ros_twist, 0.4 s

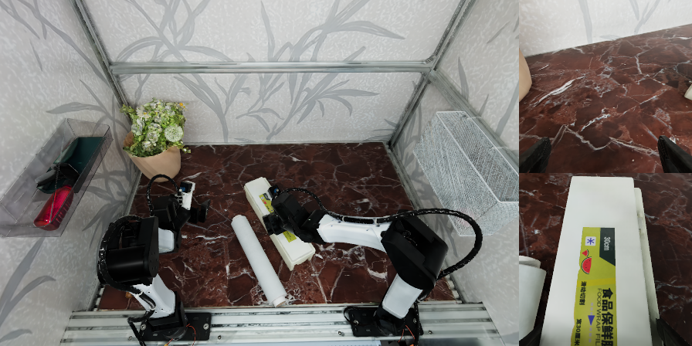R 325 -1 78, 63 31 -72, 46 -89 2, 85. L 399 288 75, 88 -30 -37, -34 -94 -4, 95. Camera -142 66 880, 63 -1 -77, -2 -100 0

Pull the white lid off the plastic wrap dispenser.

right_twist: {linear: {x: 0.067, y: -0.012, z: 0.035}, angular: {x: 0.03, y: 0.04, z: 0.96}}
right_gripper: {position: 0.073}
left_twist: {linear: {x: 0.036, y: -0.102, z: -0.054}, angular: {x: -0.10, y: 0.09, z: -1.22}}
left_gripper: {position: 0.095}
